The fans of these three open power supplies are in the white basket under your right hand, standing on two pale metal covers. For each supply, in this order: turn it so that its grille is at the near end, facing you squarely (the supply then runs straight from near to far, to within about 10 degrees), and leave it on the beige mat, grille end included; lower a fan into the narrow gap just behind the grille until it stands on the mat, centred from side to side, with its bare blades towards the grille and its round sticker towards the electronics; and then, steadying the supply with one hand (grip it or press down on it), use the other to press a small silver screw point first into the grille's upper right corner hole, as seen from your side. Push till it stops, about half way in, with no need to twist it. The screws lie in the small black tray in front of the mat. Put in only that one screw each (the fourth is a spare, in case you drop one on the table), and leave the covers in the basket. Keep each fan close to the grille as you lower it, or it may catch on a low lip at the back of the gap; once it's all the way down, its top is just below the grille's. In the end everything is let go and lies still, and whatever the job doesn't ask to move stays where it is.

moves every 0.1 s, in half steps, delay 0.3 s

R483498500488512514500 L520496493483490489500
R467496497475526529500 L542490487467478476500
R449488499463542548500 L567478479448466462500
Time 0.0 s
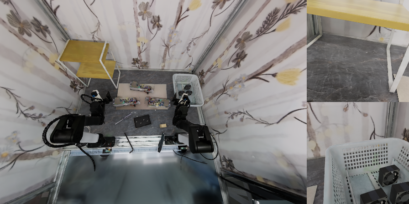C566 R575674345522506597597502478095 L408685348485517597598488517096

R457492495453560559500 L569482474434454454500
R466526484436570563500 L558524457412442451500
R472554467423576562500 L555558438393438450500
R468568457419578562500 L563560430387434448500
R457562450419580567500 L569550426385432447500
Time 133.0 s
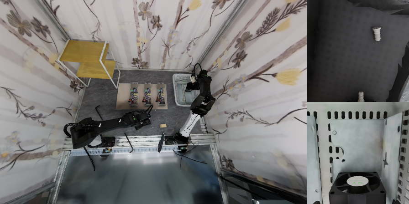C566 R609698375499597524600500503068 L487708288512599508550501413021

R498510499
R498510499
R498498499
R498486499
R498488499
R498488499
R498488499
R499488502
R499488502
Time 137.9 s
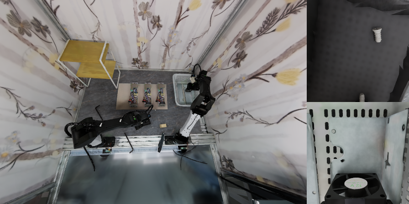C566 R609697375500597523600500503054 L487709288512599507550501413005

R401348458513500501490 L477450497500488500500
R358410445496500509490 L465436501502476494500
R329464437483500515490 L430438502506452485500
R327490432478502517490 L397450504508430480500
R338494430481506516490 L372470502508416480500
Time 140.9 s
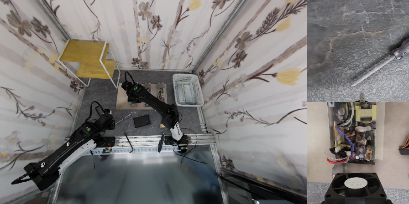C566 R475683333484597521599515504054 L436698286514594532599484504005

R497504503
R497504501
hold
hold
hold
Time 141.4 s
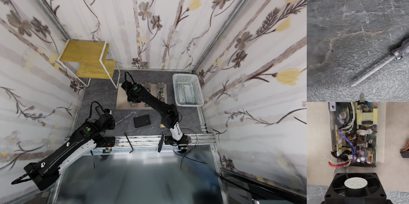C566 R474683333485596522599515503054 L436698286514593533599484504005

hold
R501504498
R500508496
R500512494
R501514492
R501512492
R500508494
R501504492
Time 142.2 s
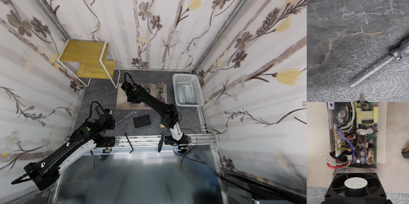C566 R474686333486596522599514503054 L436698286515593533599483503005

R499500491
R499498491
R499494491
R499490493504498506490
R500488494504500506490
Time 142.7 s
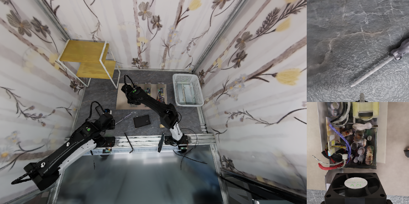C566 R474691331487597521599513503054 L436698286515593533599483503005

R500486494504500506490
R499482493504500506490
R499482493504500506490
R498482495506500507490
R500484496506500507490
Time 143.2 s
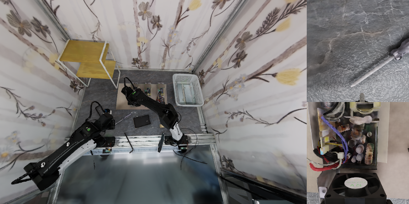C566 R474695330488597520599512503054 L436698286515593533599483503005

R501484496504500506490
R500482496504500506490
R500482496504498506490
R500484494504498506490
R500486494504498506490
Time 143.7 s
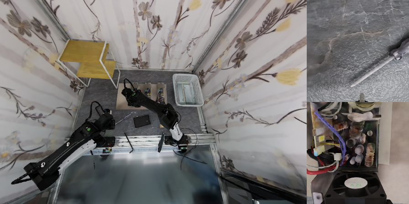C566 R474698330488597521599512503054 L436698286515593533599483503005

R500486496502498505490
R500486494
R500488494
R500492496
R501492496
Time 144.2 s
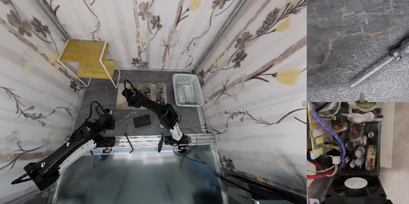C566 R474700330487597522599513503054 L436698286515593533599483503005

R501490496
R501492496
R500490496
R500490496
R500492496
R501492496
R500492496
R499492497
R499492497
R499492497
R500492496
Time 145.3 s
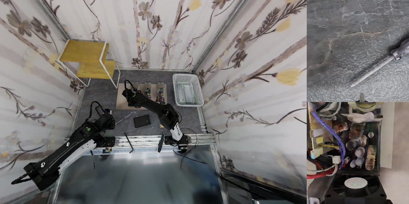C566 R474700330486596523599514503054 L436697286515593533599483503005

R499492497
R501494498
R503494499
R503496499
R503496499
R502496501
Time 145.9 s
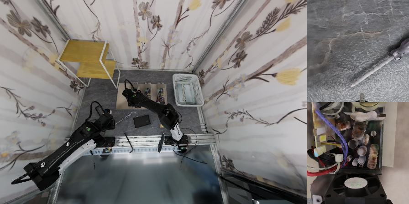C566 R473699329485596522599515504054 L436697286515593533599483503005

R502498501
R502498501
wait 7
R500502500
R499506502
R499506502502502501514
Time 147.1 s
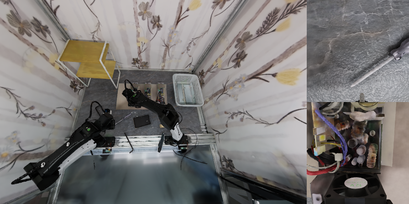C566 R474699329485596522599514504054 L436697286515593533599483503005

R500506500502502501508
R499506502502502501505
R499506502
R499508502
R499508504
R499508504
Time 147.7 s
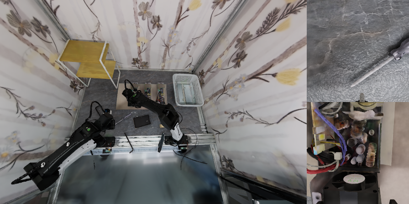C566 R474699329485596522599514504062 L436697286515593533599483503005

R497508503
R497506503
R499480504
R499454502
R498432510504494501500
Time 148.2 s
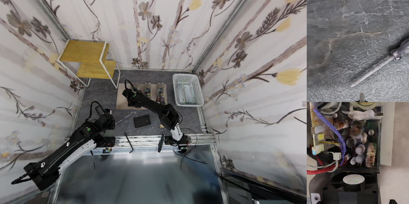C566 R474699329485596523599515503062 L436697286515593533599483503005

R497416523507488503500
R499434551519464507485
R501458574527440509485
R502482598534422512480
R493496609539412516488
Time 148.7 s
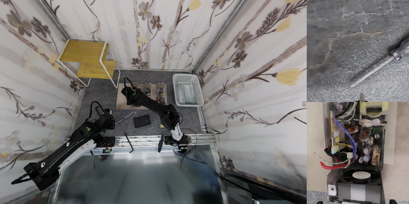C566 R472690331482595525598517509055 L436697286515593533599483503005

R479498610544404520482
R467492609547400523488
R462494610549398524482
R461508607547396521488
R461514603546400521487 L534502518
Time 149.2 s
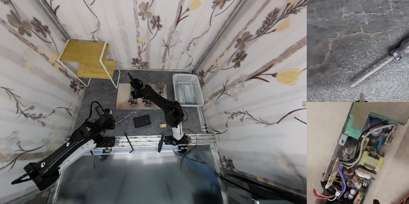C566 R476688351462587531583518553025 L436697286515593533599483503005

R460508594546402521493 L567502536
R465510566537420519491 L609500561
R468516541528438516500 L630496583506492496500
R476536512515458510500 L644490597512490492500
R479546504507472509500 L647490600513488490500
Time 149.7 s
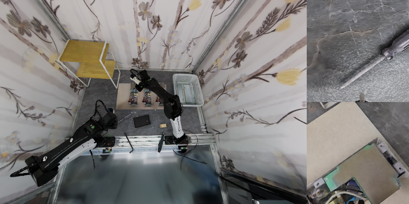C566 R474689372439575526545506589000 L444699288513595527599487500005

R484552502501482507500 L631488592513490490500
R489558500499488504500 L616490581511490494500
R496566494494492500500 L577496566508492497500
R500570489490494498500 L547500555506494500500
R505578487485494494500 L517504550504494501500
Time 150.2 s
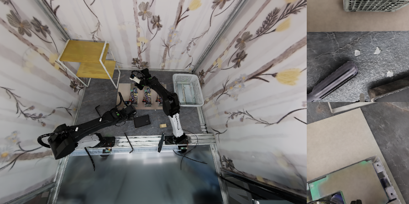C566 R473692374434572521531500595000 L472699305514595529599485501005

R510584485482496491500 L502506548
R514590482481498488500 L492508551
R521600476476498484500 L489508549
R521600476476498484500 L491506533
R521600476478498485500 L493504519
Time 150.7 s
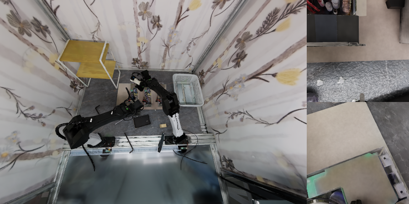C566 R474697373435573519530502595000 L480699315515594531599483504005

R519600475478498485500 L494502509
R519600475478498485500 L494502504
R521600476478498485500 L494502504
R521600476476498484500 L497502503
R521600476478498485500
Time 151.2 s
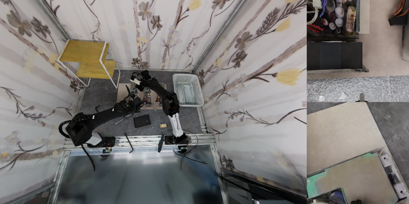C566 R474697373435573519530502595000 L479700319514594531599484504005

R521600476478498485500
R521600476478498485500
R521600476476498484500
R519600475476498484500
R519600475476498484500 L500500504
